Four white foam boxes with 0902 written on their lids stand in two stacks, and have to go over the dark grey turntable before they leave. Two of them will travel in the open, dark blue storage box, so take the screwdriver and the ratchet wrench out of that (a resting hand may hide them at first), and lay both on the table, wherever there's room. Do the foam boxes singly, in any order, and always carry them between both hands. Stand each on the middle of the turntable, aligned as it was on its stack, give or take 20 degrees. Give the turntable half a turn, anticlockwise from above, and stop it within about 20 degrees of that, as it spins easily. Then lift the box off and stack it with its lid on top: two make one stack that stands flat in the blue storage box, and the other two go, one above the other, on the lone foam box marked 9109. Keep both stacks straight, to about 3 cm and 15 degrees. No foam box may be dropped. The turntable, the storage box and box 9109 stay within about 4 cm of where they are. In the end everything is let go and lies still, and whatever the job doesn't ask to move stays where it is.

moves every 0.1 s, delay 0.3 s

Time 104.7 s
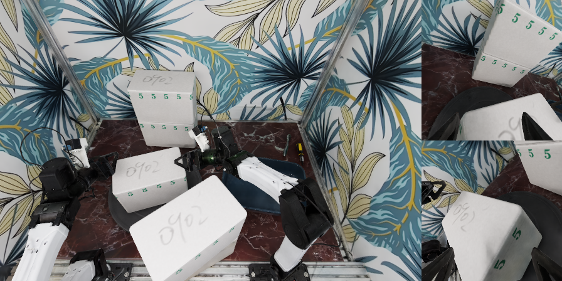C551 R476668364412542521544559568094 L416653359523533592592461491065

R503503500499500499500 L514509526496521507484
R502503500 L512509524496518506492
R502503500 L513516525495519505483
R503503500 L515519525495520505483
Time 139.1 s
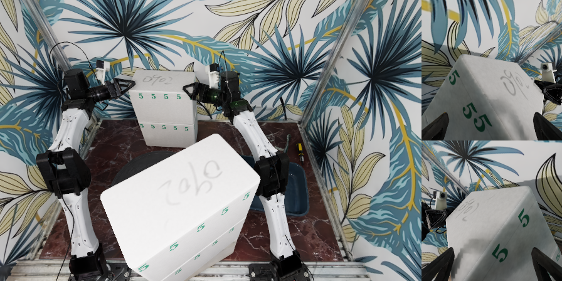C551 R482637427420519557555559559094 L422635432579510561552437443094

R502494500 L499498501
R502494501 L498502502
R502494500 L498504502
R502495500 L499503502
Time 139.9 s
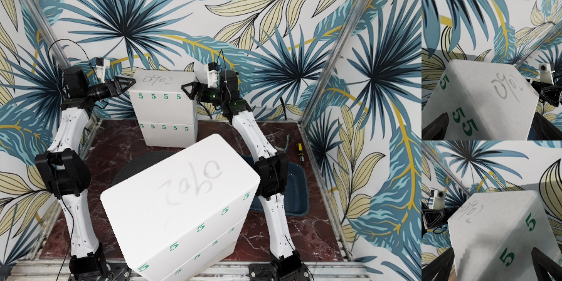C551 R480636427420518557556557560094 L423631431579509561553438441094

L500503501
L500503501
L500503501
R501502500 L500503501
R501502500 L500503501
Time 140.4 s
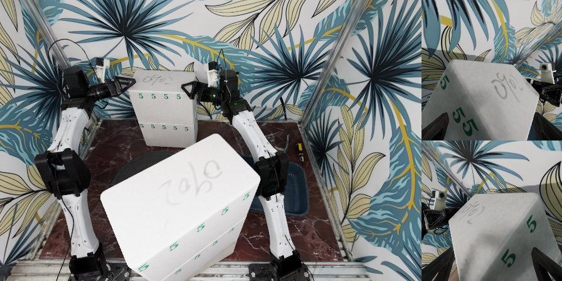C551 R480635427420517557556557561094 L423631431579509561553438441094

R501502500 L500503501
R501502500 L500503501
R493509495496498499500 L508509499496502499500
R484517489493496498500 L515516498492504498500
R483514489495495499500 L517515496492505498500
R482511489496495500500 L517512496494506498500
R483507489498494501500 L514508495496506498500
R482506488498493502500 L517507493496508498500
R478500484500491502500 L523502489498510498500
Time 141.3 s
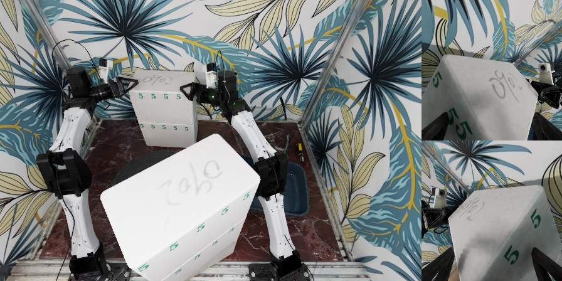C551 R479636426419519556555558560094 L426632430580511559551436442094

R475493479502489503500 L528496485500512498500
R474479475506488505500 L532487481503514499500
R473465470510487506500 L536477477507515500500
R477453466512488507500 L538468472509515501500
R481442462513488508500 L541459467510514501500
R485439461513489507500 L543456464510514501500
R487437462512490507500 L545453461510513502500
R485445466512490507500 L543454463510514502500
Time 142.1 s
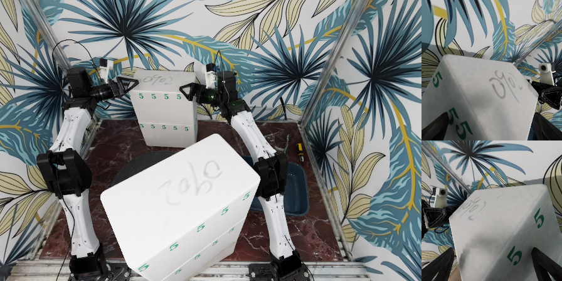C551 R479636425419520556555558560094 L426632430580511559551437442094

R487451466509491506500 L545450460511513502500
R484461470508490506500 L541453463512513502500
R486464469506491505500 L543448459512513502500
R484470472506490504500 L540449462513513502500
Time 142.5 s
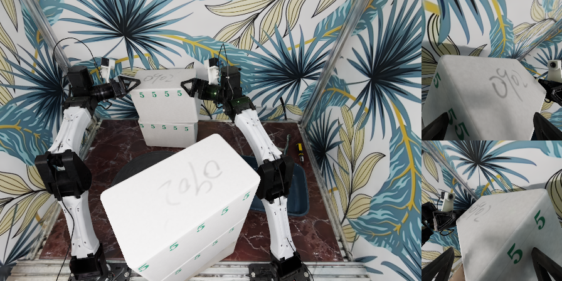C551 R481627421420517557555557561094 L429631428580513559552435444094

R485467465505490503500 L543445455513513502500
R483469468505490504500 L541448458513514501500
R481470470506490504500 L539451461514514501500
R482467465506490503500 L542447456513514501500
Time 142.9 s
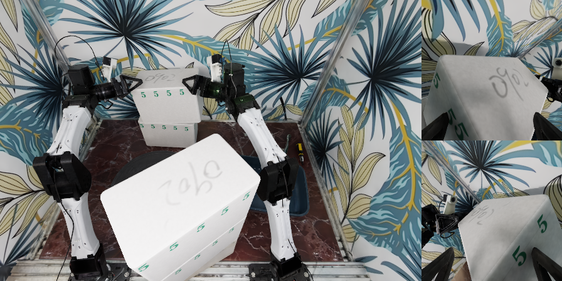C551 R483623419420517558556557560094 L432629425579515559553435446094

R481471468505490503500 L540452459513514501500
R483467459504490502500 L544447449512514502500
R480468462506489503500 L541449453513515501500
R478471466507488504500 L538452458513515501500
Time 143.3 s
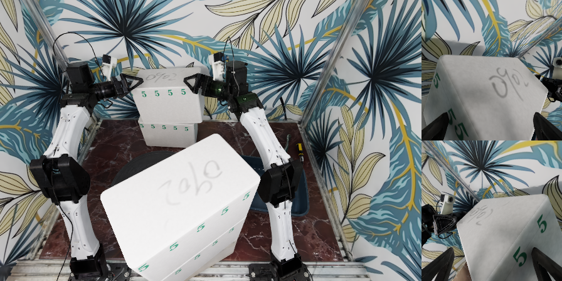C551 R485620416421519559557558558094 L434625422579517559554435447094

R478468461507488503500 L540450452513515501500
R476474465506488503500 L538455456512515501500
R475477468506488503500 L536456459512515500500
R476472459506488503500 L538450450513515500500
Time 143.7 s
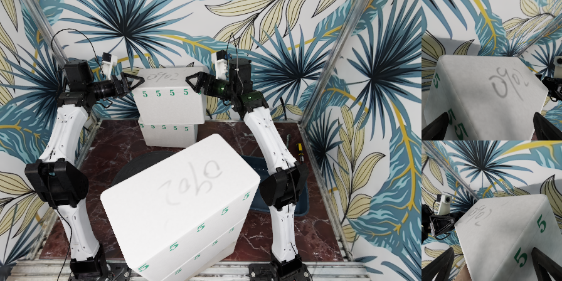C551 R488616412422521559559558556094 L436621417578519559555436447094

R474474463506488503500 L536452453513515500500
R473476466506488503500 L535454456513515500500
R474470459506488503500 L537450449514516500500
R473473463506487503500 L536454454513516500500
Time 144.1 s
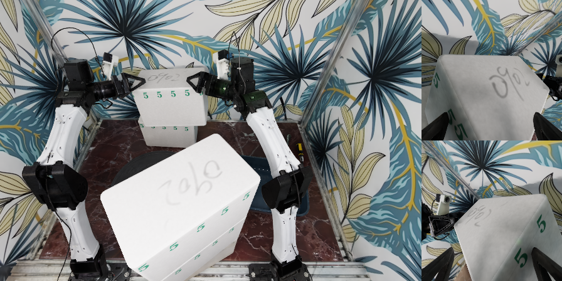C551 R489615408423524560560559554094 L438620413578521558556435448094

R473473465507487504500 L535456456513516499500
R473469457506487504500 L536453447513517499500
R472472461507487504500 L534456451513516499500
R473470451505487503500 L535454440512517500500
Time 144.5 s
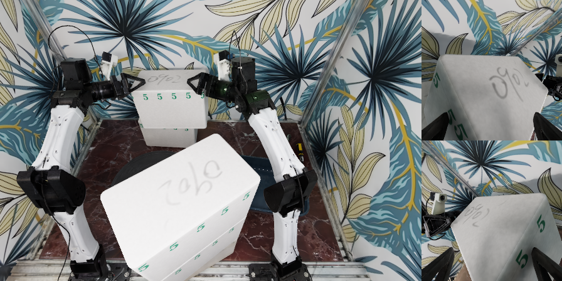C551 R490613404424527560562559552094 L439617409578523558557436449094

R472473458505486504500 L535456447513517499500
R472477465505486504500 L534461454512517499500
R471480460504486504500 L530463448511517498500
R469481451503486503500 L527465439510518498500
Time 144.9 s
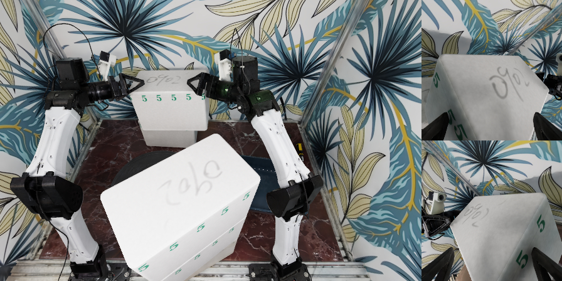C551 R491610398425529560563559551094 L440614403578524558557437448094

R469480453504486504500 L527464441510518498500
R470476461506486505500 L527460449513518497500
R467478459505484505500 L524463446513518497500
R464486454503483503500 L520471438511518497500
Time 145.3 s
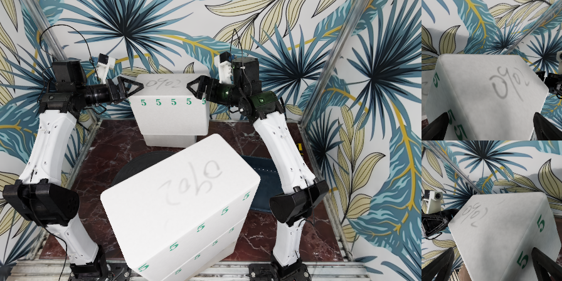C551 R491610392426533559565559548094 L441613396578526557558436449094

R457493445501478503500 L516477432512518497500
R454496439501475503500 L514475430515517497500
R459492451503477505500 L518470441517518496500
R457498456503475504500 L518474445517518496500
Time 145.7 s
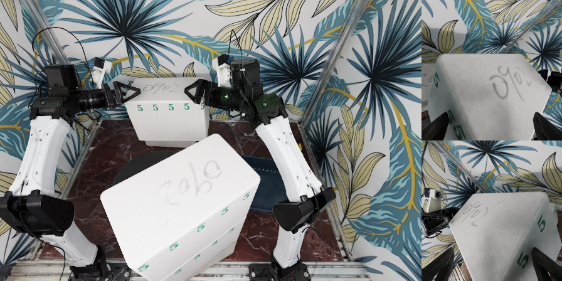C551 R489608384426536557565558548094 L440613389578528557559437450095

R453505460502473504500 L516481446516518496500
R447515459500470503500 L513490443514518495500
R445521459498469503500 L512491442514517495500
R451512464500472506500 L518480451516519495500
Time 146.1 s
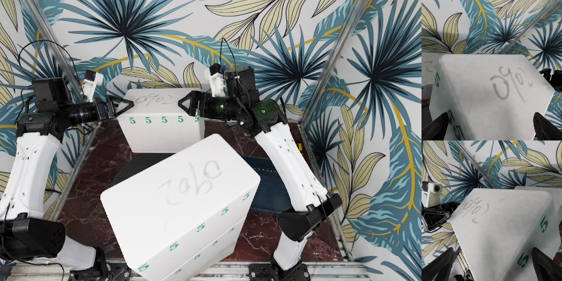C551 R485612374423541549564558551094 L436617378575529559562438452095

R451511466501471507500 L519482453517519495500
R449512465502470507500 L518486453517519494500
R451503467503471509500 L520485457515519494500
R450506467503471509500 L519487458515518494500
